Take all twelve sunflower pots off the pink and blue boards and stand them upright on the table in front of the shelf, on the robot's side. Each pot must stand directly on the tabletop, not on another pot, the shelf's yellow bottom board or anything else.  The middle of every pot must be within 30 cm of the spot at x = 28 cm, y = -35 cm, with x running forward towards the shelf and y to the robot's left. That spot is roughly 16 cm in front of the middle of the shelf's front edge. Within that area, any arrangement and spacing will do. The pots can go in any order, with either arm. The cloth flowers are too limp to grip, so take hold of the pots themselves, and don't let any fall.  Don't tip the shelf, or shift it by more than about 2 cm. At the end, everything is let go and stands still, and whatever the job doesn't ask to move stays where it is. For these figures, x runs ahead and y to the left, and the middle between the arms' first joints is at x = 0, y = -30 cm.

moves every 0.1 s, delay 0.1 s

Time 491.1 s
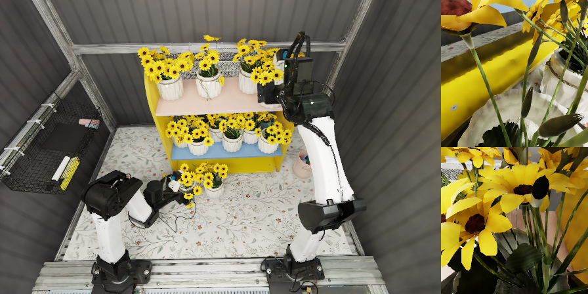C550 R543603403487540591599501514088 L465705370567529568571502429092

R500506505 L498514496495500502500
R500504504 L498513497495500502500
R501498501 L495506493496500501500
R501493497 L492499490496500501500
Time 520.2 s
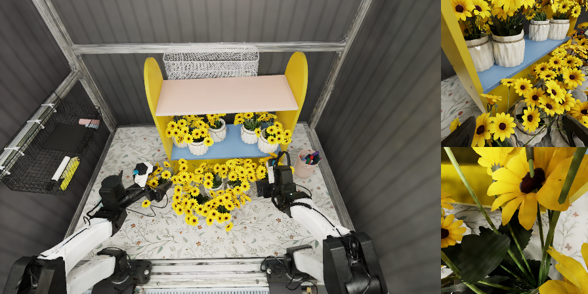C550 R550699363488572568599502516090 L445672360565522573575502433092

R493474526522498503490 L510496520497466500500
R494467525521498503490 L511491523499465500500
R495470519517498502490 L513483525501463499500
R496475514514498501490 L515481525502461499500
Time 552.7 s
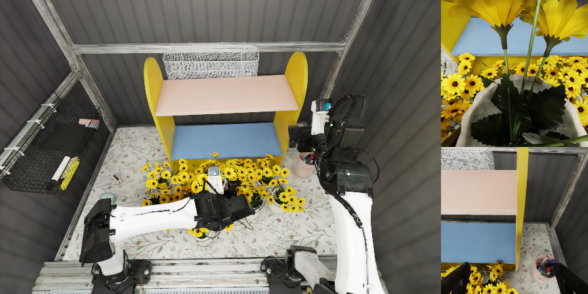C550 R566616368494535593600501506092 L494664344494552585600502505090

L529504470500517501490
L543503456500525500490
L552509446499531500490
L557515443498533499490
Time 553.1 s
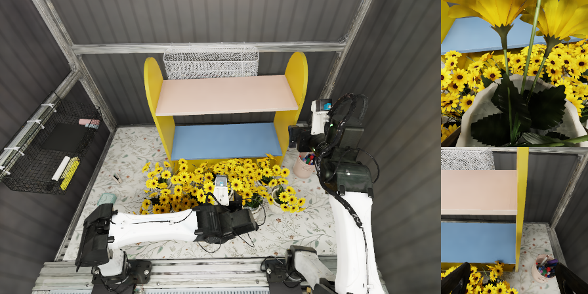C550 R566616368494535593600501506092 L501667334507550586599504490090

L550534454497528498490
L543549464497524498490
L531564479496516498490
L526573487496511498490
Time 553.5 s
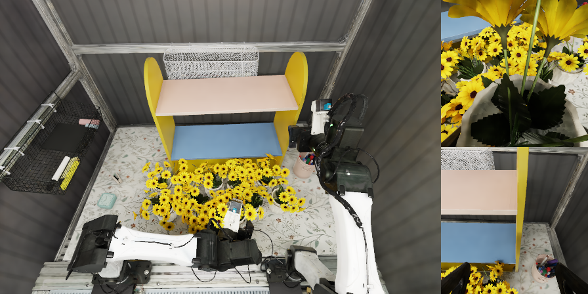C550 R566616368494535593600501506092 L512679319529550582593506463090

L522569493496507497490
L519561494496506496490
L516555493493506497490
L512558493492506500490
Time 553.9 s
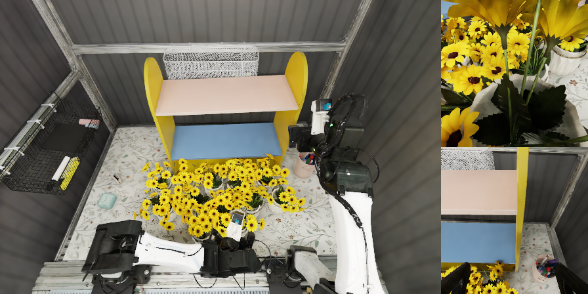C550 R566616368494535593600501506092 L515693319532547582592505462090

L511541495494505499490
L513527495495504496490
L513520496496504496490
L511519496496503497490
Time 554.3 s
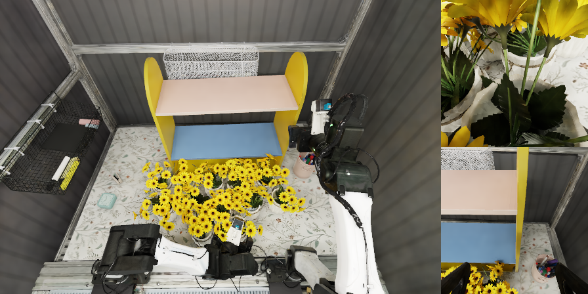C550 R566616368494535593600501506092 L515703318532549581592505460090

L508518496496503499514
L507516496496503500500
L506514497496503500500
L505515496495504501500
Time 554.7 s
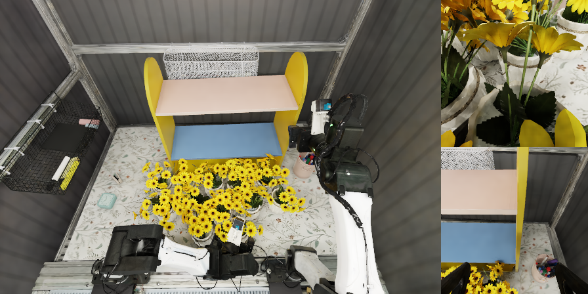C550 R566616368494535593600501506092 L516704319534548581592502460092

L504516496495504502500
L504516495495504503500
L503517495495504503500
L502516496495504503500
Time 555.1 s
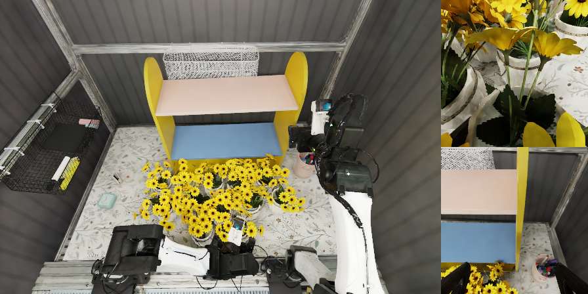C550 R566616368494535593600501506092 L517705318535548581592501460092

L500508491496503503500
L497499487497502502500
L491483478
L486468470
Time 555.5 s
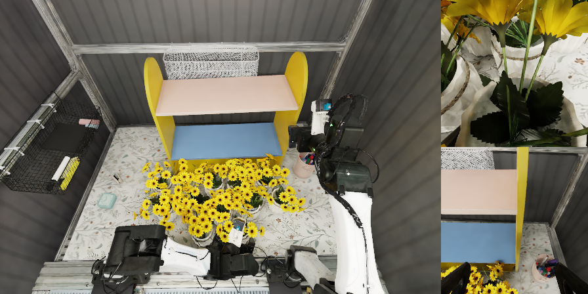C550 R566616368494535593600501506092 L517707317535551578591503458092

L485442470
L486421476501498498500
L488406488502496498500
L487401495503496500500
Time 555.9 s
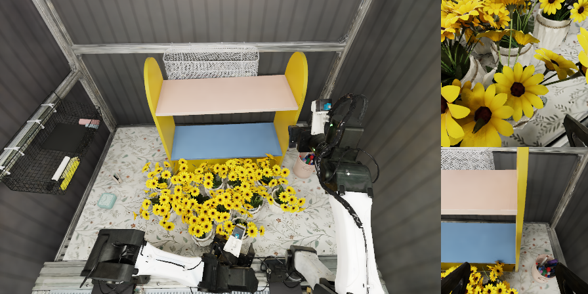C550 R566616368494535593600501506092 L515693307538554575589500454092

L483410498504496503500
L479419499505497505500
L478436499505497506500
L479446500505497506500
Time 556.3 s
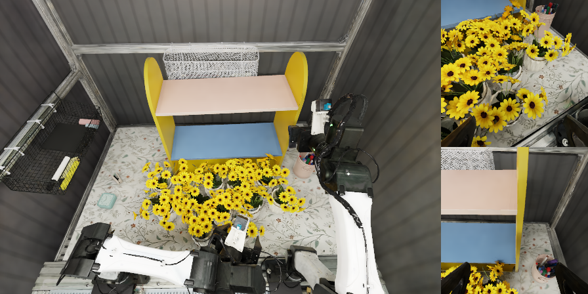C550 R566616368494535593600501506092 L517667304539553575590497456092

L480457502504497505500
L482464502504497503500
L484475503504498503500
L486481503504498502500
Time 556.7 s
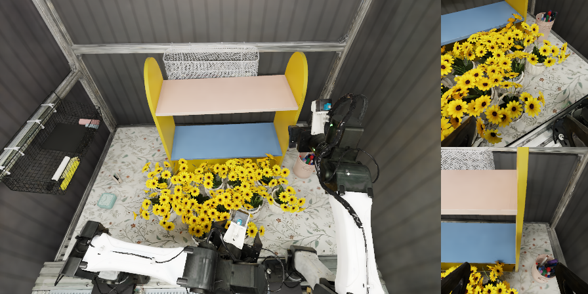C550 R566616368494535593600501506092 L515657304537554576590500456092

L488483503504498500500
L490482502504498499500
L492482502504498498500
L492482502504498498500
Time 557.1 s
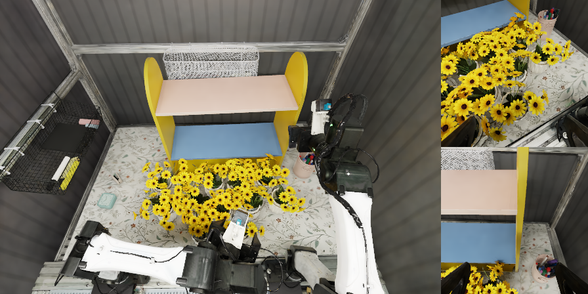C550 R566616368494535593600501506092 L513657304535554576590504456092

L493483502503498497500
L495486502502498497500
L497491502
L499497501
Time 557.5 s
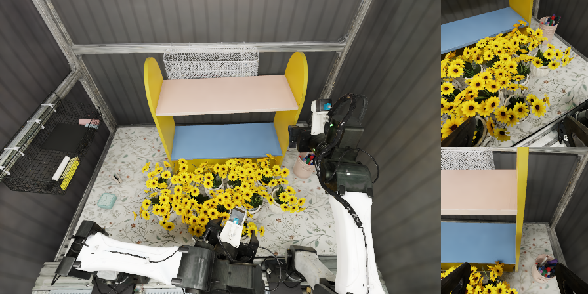C550 R566616368494535593600501506092 L511652304535551578591502458092

hold
L500502499
L501502499
L501502499
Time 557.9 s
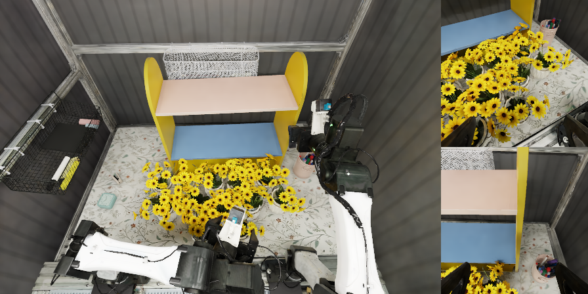C550 R566616368494535593600501506092 L511652305535551579591502458092

L501502500
L501502500
L501502500
L501502500
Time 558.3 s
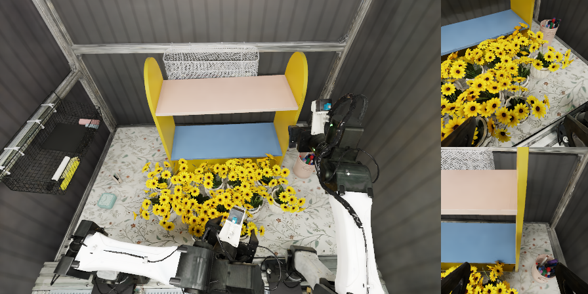C550 R566616368494535593600501506092 L511652305535551579591502458092

hold
hold
L501502500
hold
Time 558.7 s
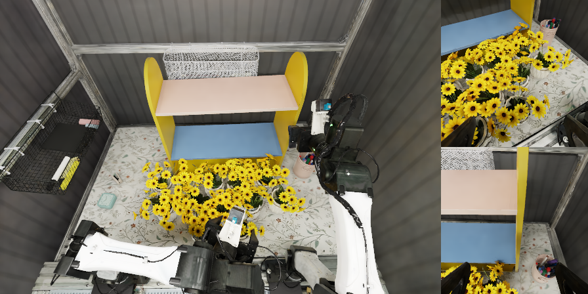C550 R566616368494535593600501506092 L511652305535551579591502458092

hold
hold
hold
hold
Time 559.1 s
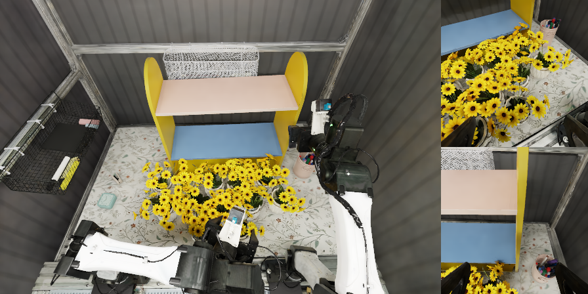C550 R566616368494535593600501506092 L511652305535551579591502458092

done
